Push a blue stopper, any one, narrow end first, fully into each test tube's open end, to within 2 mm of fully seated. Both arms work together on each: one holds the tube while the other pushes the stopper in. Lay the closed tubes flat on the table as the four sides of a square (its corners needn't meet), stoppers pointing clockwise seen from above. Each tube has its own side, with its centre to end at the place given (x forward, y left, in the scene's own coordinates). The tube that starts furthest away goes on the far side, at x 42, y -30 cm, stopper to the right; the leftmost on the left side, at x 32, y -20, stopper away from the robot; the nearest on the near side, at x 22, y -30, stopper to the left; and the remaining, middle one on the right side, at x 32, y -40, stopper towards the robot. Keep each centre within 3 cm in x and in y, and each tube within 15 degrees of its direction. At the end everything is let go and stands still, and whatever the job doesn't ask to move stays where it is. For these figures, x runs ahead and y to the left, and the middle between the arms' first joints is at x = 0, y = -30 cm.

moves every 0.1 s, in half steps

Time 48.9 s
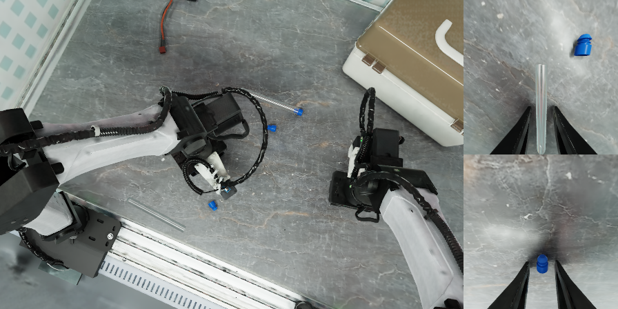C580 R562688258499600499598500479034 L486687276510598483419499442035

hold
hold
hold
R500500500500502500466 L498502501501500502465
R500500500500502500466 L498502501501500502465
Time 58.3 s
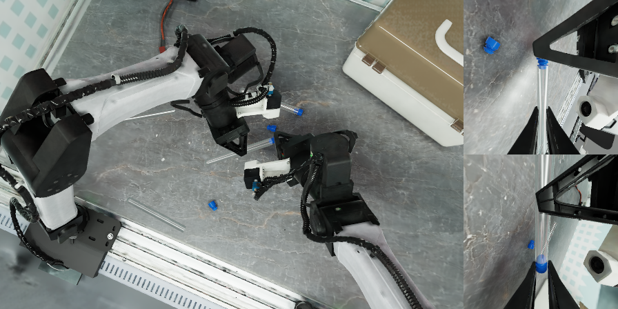C580 R525671288465566566478425563014 L505670280538574445525435429013

R475500487498488505490 L516494506502500490490
R460500478495482509490 L531488515507500482490
R447500473494478511490 L543482523511500476490
R438500468493474514490 L550478526513500470490
R440500467493474514490 L551478528513500470490
R434500463492470517490 L557474532514500468490
R432500459490470517490 L560470533515500465490
R429500457489468520490 L565468535516500462490
R424500455489466520490 L570466537519500459490
R418500451488462523490 L575462542520500456490
R414500448488460523490 L578460545521500454490
R411500445487460525490 L582458548522500451490
R411500445487460525490 L583458545522500451490
R411500445487460525490 L583458545522500451490
R412500447486460523490 L583458545522500451490
R412500447486460523490 L581458546522500451490
R411500445486460523490 L581458546522500451490
R412500447486458523490 L581458546522500451490
R412500447486458523490 L581458546522500451490
R411500445486458523490 L581458546522500451490
R434500459490470517490 L560468533517500464490
R458500473494480511490 L539480520512500477490
R480502485496488506490 L517490510504500489490
R503502497497498499490 L496500500498500501490
R501502497 L497500499498500501522
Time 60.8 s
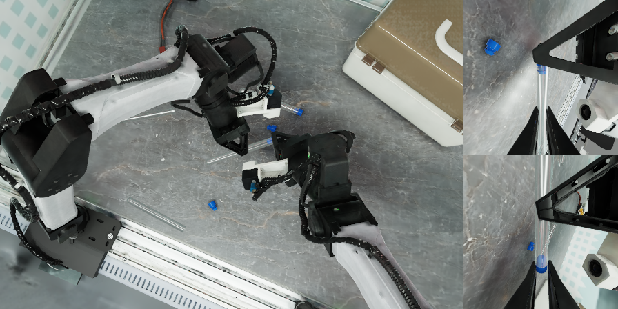C580 R524671288464566566478425563014 L505670280538574445525435429015

R498502496 L498498496498500501522
L499498498500500500517
hold
hold
hold
L498496501
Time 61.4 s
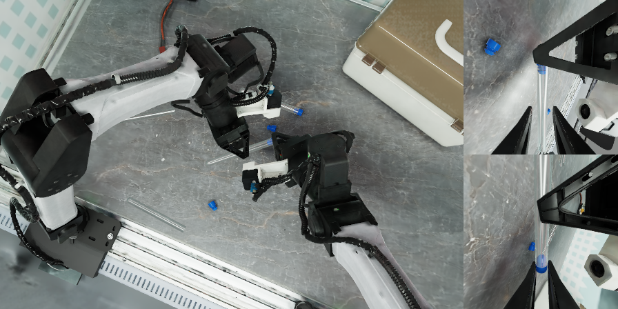C580 R524671288464567565478426564014 L505670280538574445525435429033

L495492504
R505496496500504500490 L491482510
R512494493499510498490 L486472519
R530492483495524498490 L479464522502502499500
R546488471490538498490 L473458523504506500500
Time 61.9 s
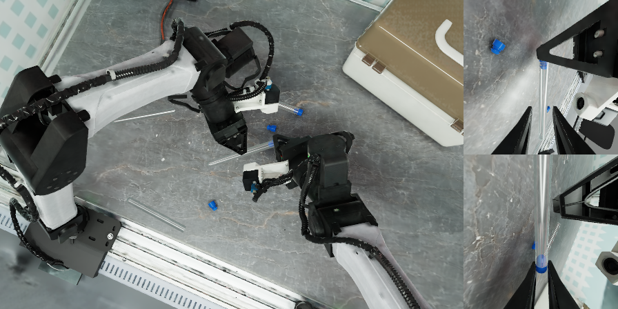C580 R525672286467569564480428567014 L504668282538574445525434429033

R559484459486548497490 L465464509508512503500
R567484454484554498490 L459470500511516504500
R572490449480558498490 L453480488517520508500
R575498446478560499490 L450484480521522508500
R577502445476562500490 L447488473525526509500
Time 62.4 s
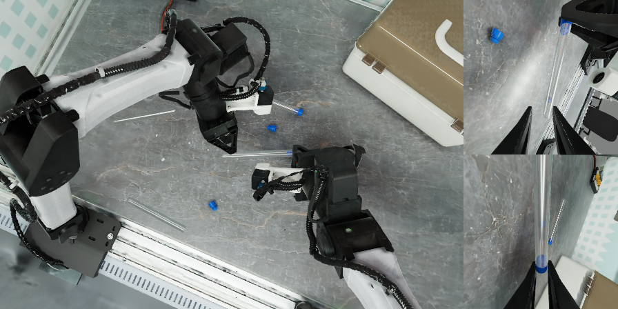C580 R535668279486575564500435576014 L498666281532577445521438424033

R578500444477564501490 L444494467525528509500
R578498443479564502490 L447500464525528509500
R578492444479564502490 L448504466526528510500
R580488448482564503490 L450504469527528508500
R581484450483564505490 L452504475529528507500
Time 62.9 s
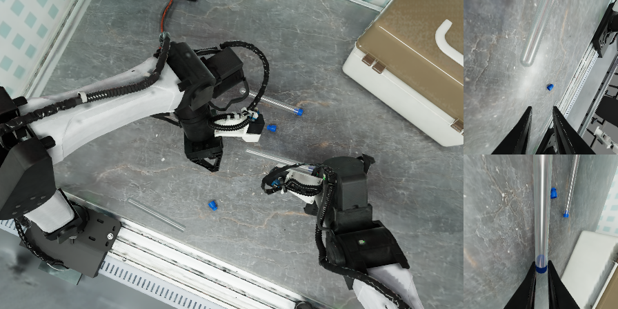C580 R546669269504585553528448581014 L490667272518584450511447416033

R577480451485564506490 L453504477530528504500
R573480451486564508490 L456504478530528504500
R553484457488562507490 L456504480530528504500
R538488462489562509490 L457506481531526502500
R510496472489562509490 L457506481531526502500
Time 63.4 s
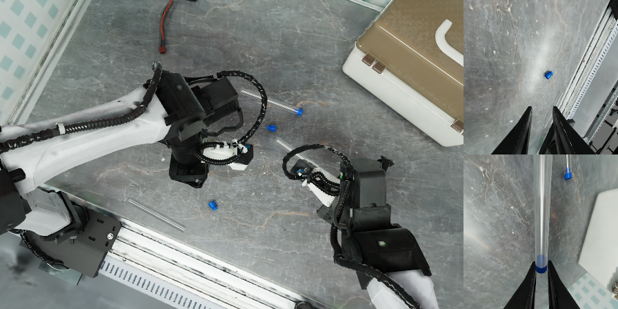C580 R555668262515590541557458571014 L481669265508591458498458409033

R489504481488562512490 L457506481531526502500
R475512487488564512490 L460506483530526500500
R470514487488564512490 L460506483530526500500
R471510489492566512490 L458508483530524500500
R471510489492568512490 L461506484532524499500
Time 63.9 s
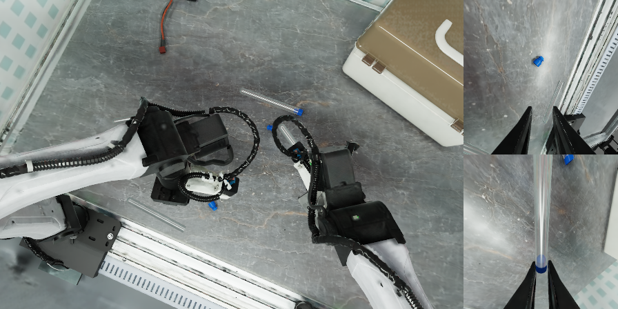C580 R548671261517595527581471551014 L473671257500595470483470406033

R469510489494566511490 L461508484532524499500
R469512489495566513490 L462508484532524497500
R467512490496566515490 L463508485532522497500
R464510492496566517490 L463508485533520496500
R460510493498564516490 L466506486533518495500
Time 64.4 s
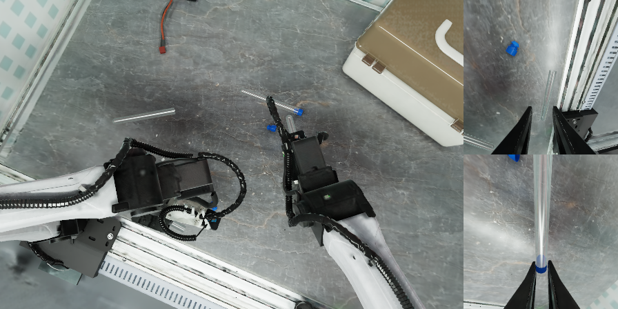C580 R539674261515597517596482520014 L465673249497599484465484408033

R459512491498564516490 L467506488531516495500
R461516491501564517490 L473504494528512494500
R462518492501564517490 L478504499526508495500
R470528496503562516490 L485504506522502495500
R478534501505558515490 L491500510517500495500
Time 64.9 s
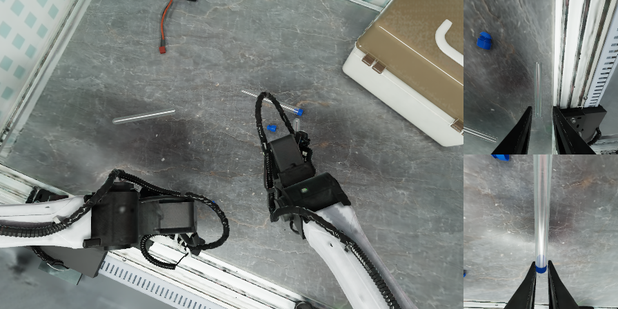C580 R531678260509599512599493486014 L460675245496600495455494411033

R488530503506546513490 L497498514513498494500
R497532499504536509490 L501498513511498495500
R503532497502526504490 L501498513511498495500
R507534495503522501490 L501498513509498496500
R507530497502518499490 L501498513509496496500
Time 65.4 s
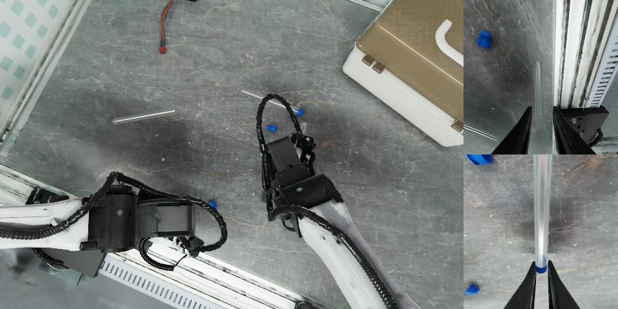C580 R529683260505599512595499469014 L459675245497600497455496411033

R509526496502516499490 L501496513509496496500
R508520499502512499490 L500496511507498497500
R509522496502510499490 L501498508
R510522493501508497490
R512520493498508496490
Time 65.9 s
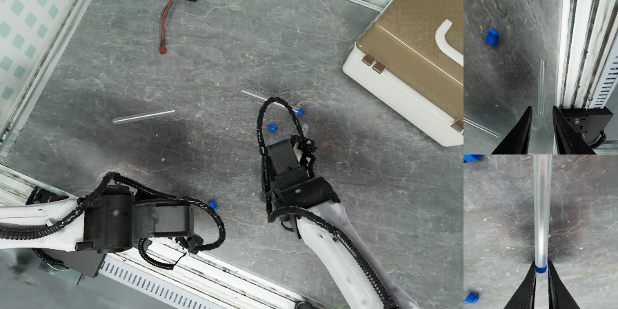C580 R529686261504599513593501464014 L459674246498600500455499410033

R512516493498506496490
R513510494498506496490
R510508493500504496490
R512508493500504496490
R512508493498504496490
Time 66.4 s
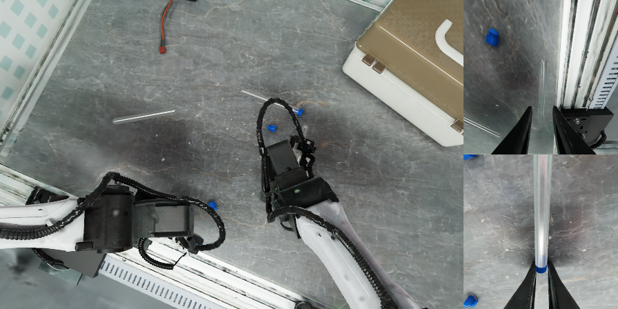C580 R528687260503599513593502464014 L459674247499600500455499410033

R512506493498504496490
R509502496
R507500497
R506500499
R507500501500502496518
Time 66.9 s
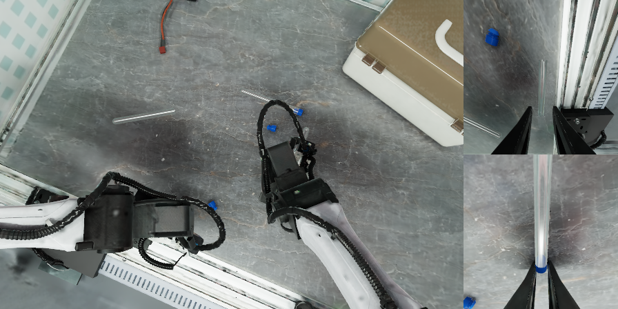C580 R529688260504599513593501463015 L459674247499600500455500410033

R505498502500500496518
R505500502501500497515
hold
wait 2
R500486500
R500474500
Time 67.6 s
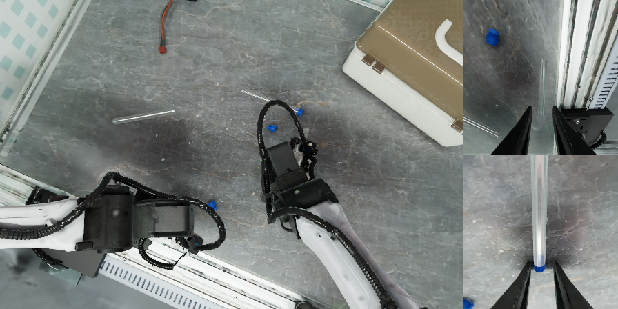C580 R530688260506599513593500462030 L459674247499600500455500410033

R499446503500502500500
R498420510501506502500
R493416525502518504500
R492426527500528504500
R492456527493538505500
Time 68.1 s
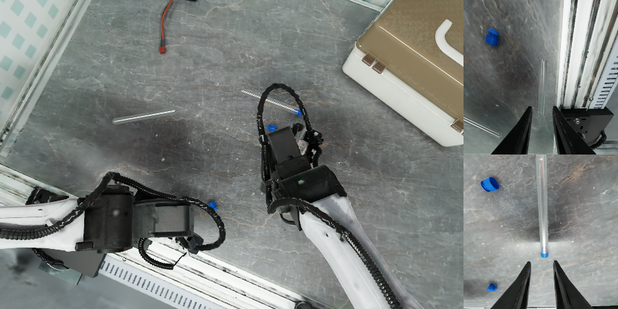C580 R528677264505599513589501455030 L459674247499600500455500410033

R493482525489546505500
R491502525485552506500
R488506527484554509500
R486500532487554510500
R482496534490556511500
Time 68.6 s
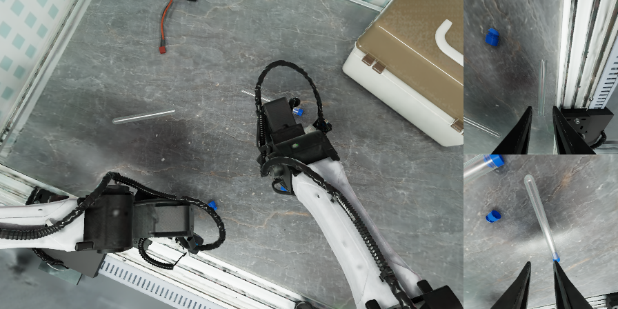C580 R527677273506600506572500430030 L459674247499600500455500410033

R481496532490556513500
R482498529488556514500
R482498529489556516500
R482498529489556516500
R480498528489556516500
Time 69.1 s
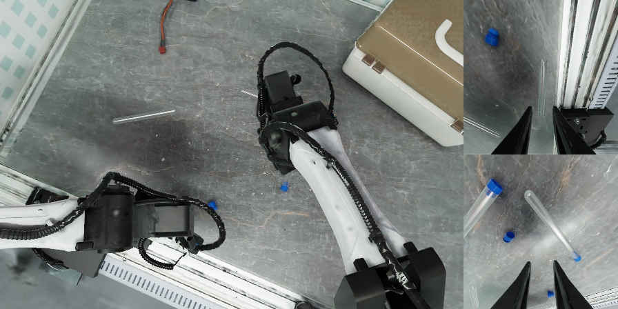C580 R525677281501600502545501411030 L459674247498600500455499410033

R480500530489556516500
R479500531491556515500
R480500530491556515500
R480500528491554515500
R482500525491548515500
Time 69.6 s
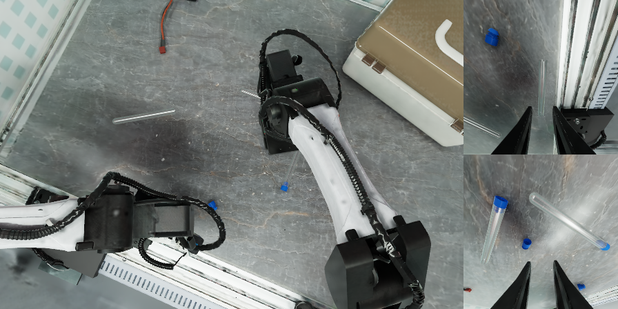C580 R522678290494600501514502401030 L459674247498600500455499410033

R484500518493540514500
R486500513492534512500
R487498510494530511500
R486498513496526511500
R488500512495526509500
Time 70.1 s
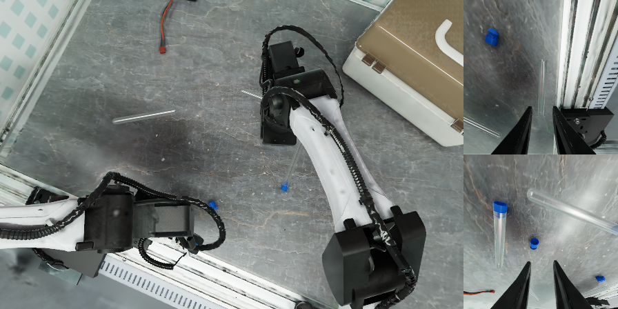C580 R521678294490599502494501400030 L459674247498600500455499410033

R489500509495520509500
R489500509495518509500
R490500507495516509500
R491498504496512506500
R492498501496508506500
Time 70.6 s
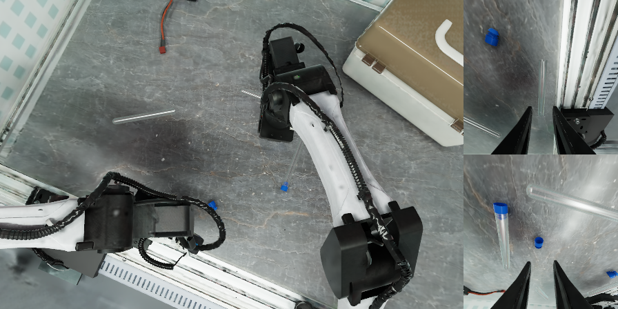C580 R520678296488599503485501401030 L459674247498600500455499410033

R492498497495504504500
R492498497495504504500
R492500497495502504500
R494500496495502504500
R494500496
